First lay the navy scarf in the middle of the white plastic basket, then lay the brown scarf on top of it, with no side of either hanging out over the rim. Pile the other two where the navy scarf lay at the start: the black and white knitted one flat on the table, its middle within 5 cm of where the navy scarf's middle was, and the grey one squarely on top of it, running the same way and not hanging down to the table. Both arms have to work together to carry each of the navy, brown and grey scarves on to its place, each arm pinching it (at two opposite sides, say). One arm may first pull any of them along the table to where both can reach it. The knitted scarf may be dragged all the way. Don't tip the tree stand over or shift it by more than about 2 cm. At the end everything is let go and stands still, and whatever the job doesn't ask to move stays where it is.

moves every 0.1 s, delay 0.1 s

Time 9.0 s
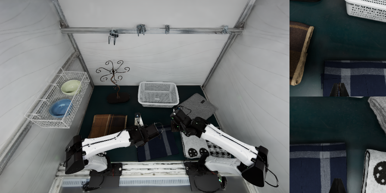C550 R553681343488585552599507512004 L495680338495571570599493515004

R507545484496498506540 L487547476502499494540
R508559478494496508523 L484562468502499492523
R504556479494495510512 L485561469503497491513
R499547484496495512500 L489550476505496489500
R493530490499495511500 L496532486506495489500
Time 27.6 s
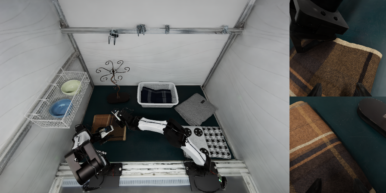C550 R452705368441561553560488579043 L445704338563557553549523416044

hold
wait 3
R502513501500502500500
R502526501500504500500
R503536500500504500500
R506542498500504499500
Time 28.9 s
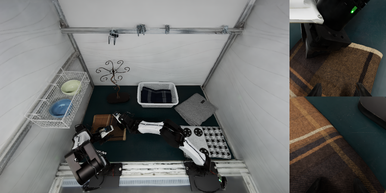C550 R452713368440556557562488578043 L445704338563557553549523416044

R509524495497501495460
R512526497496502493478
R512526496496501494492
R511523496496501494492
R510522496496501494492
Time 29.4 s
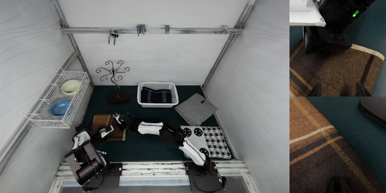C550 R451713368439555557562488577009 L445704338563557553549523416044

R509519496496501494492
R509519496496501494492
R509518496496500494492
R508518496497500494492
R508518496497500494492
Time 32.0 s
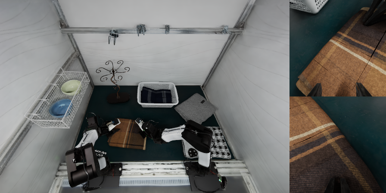C550 R494715354447560560569490571009 L455704350563558552549521416044

R514491511503506498492 L499503503
R513491511503506498492 L500503502
R513490511503506498492 L500502502
R513490511503506498492 L500502501
R513491510503505498492
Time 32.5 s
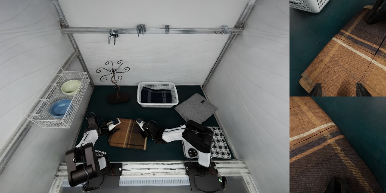C550 R496715354447560560570490571009 L454704351562558553550523416044

R510492510503504499492
R505492508503503500492
R500493506503502501492
R498493505
R497493504
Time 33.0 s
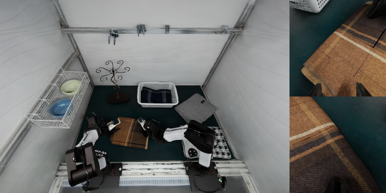C550 R499714356452562562572487568009 L454705351562558553550523416044

R496493503
R496494502
R495494502
R495494501
R495494501
R495494501
R495494501
R495494501
R495494501
R495495501
R495495501
R495495501
R496495501
R496495501 L504504495500502500500
R496495501 L508507490
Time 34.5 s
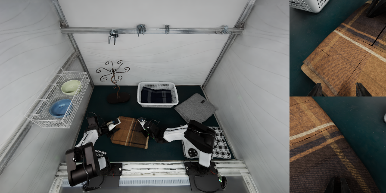C550 R500714357453561563573486567009 L454705351562558553550523416044

R496495501 L507515491
R496495501 L504519496502502501500
R496496500 L499521503504501501500
R496496500 L497523506505501501500
R496496499 L494519506506501502500
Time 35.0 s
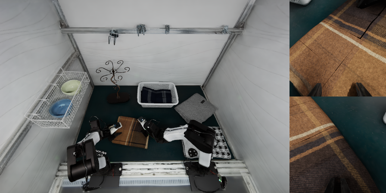C550 R500714357453561564573486567009 L457713346565559549549517414044

R496497499 L492520503505501503500
R496497499 L491517502504500506500
R497497499 L491515502503500508500
R497498499 L491513502502499510460
R497498499 L491513502501499510460
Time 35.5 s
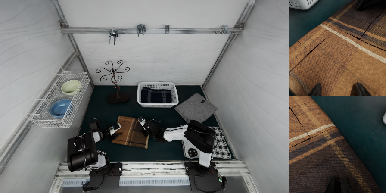C550 R500714357453561564573486567009 L458715347570551550549517414034

R497499498 L489513504501498511477
R498500498 L493515496496498507492
R498500498 L494512496496498506492
R498500498 L495511496495498505492
R499501498 L495511496495498505492
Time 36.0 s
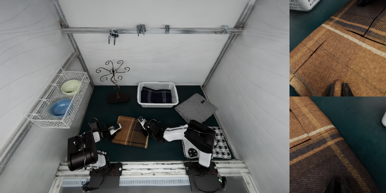C550 R499713358453560564573486567009 L456715349567552553547525415009

R499501498 L494511496495498505492
L494511496495497505492
L494511496495497505492
L495511496495497504492
L494511496495497504492
L494511496495497504492
L495511496495497504492
R497498500499500497492 L500500497495498506492
R495495500498500494492 L505489499495497508492
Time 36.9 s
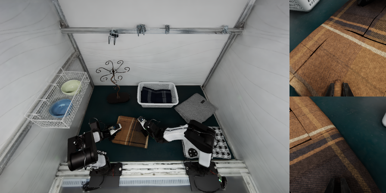C550 R499713358452560564573487567009 L456715349567552553546526415009

R493489501498500491492 L507483499495497510492
R492485501498500488492 L508480498496497508492
R493478501498500486492 L510473498497498504492
R496473501499500485492 L512467497498499502492
R501467503499500486492 L515456500499500501492
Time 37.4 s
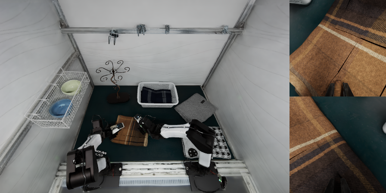C550 R495707359458567561571482568009 L457711348555564554544532416009

R506463504500500486492 L516449502499500500492
R513456510502499489492 L518442508
R519451515504498492492 L517437512500498496492
R525448518505497494492 L517434516501497494492
R527446522505496496492 L516430519502496494492
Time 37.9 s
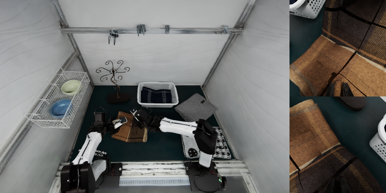C550 R492689362460568561568477570009 L463694351552567552542533415009

R524447521505495497492 L516430519503496494492
R522449519505494498492 L516433518502496494492
R518462514504494497492 L513446514501496494492
R515473509502495496492 L510456510501497494492
R511488504501496496492 L507470505501498495492
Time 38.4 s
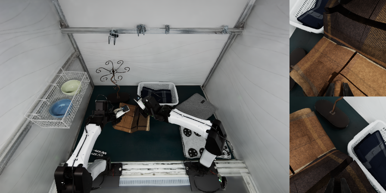C550 R498668371454562564565474571009 L467673358552566555545534417009

R509497500500498495492 L505478502502499495492
R509501499500499496492 L505480502503500495492
R509500500500500496492 L505479503505500495492
R509499501500501497492 L505478504505500496492
R509499501501501497492 L505478504506500496492
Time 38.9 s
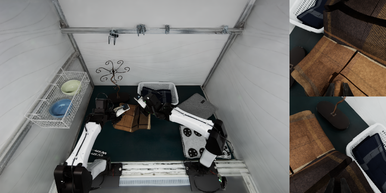C550 R498666371453562563563474573009 L468672358551567554547530417009

R508498501 L505479504506501496492
R506498501 L504484503505501497492
R504500501 L504487502504502497492
R503503501 L504490501504502498492
R502505500 L503493501503501498492
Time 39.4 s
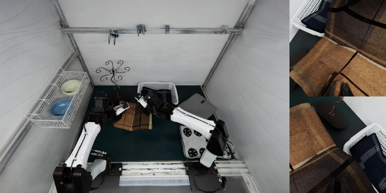C550 R500665372454562564563472573009 L468668359552564556548531418009

R501504500 L501497501
R500504499
R500504499
R499504499
R499504499 L500502500
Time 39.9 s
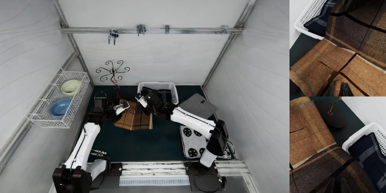C550 R501665372455562564563471572009 L469666359554562557548533419009

R499504499 L500503500
R499504499 L500503500
R499504499 L499503500
R499503499 L500503499
R499503499 L500503499
R499502499 L500503499
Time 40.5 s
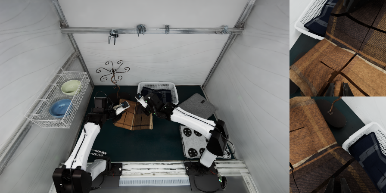C550 R501665372455562564563471572009 L469666359554562557548533419009

R499502499 L499502499
L499501500
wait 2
R508501514500499501492 L509501514
R518501529501498501492 L519500528
R528500544502497502492 L528499543501498500492
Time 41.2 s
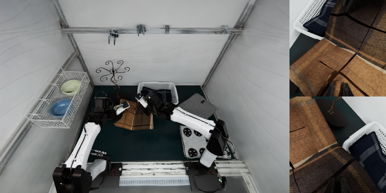C550 R502666373455563563563472573009 L471668360555563556547532418009

R530497552503496503492 L530493554503496500492
R527495555505494504492 L530489558504494500492
R525495556505493505492 L529488560504493499492
R522493558506493505492 L529489560504493499492
R522488559507492506492 L529490559504493499492
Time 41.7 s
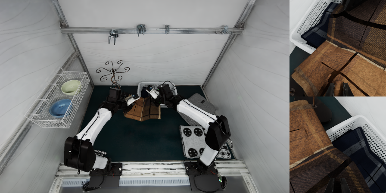C550 R518669393454563562563474573009 L485669379556563554547530417009

R521484558508492506492 L530491559504494500492
R522484558508492506492 L530492558504494500492
R522486557508492506492 L530493557503494500492
R523489556507492505492 L531494556503494500492
R525491555506492504492 L531495556502495500492
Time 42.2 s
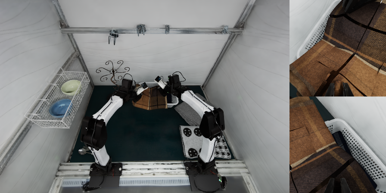C550 R532667416448558563562474574009 L499667401555560558550532420009

R526493554505492504492 L531497554501495500492
R524500548503492503492 L527503549500495501492
R521508541501492502492 L524510542499495502492
R513523527498494499492 L515525530497495503492
R508535517496495497492 L509537520496495504492
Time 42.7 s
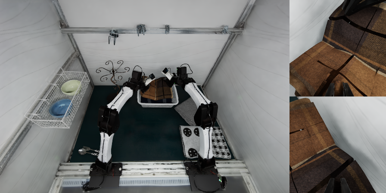C550 R544666438444552565560472575009 L512666422555556562553534422009

R502546507493497494492 L501549511495495505492
R501549506494499493492 L499552509496496505492
R501548505494501492492 L497554508498496505492
R504548505494502490492 L497553509499496505492
R506550506493503489492 L497550509499496505492
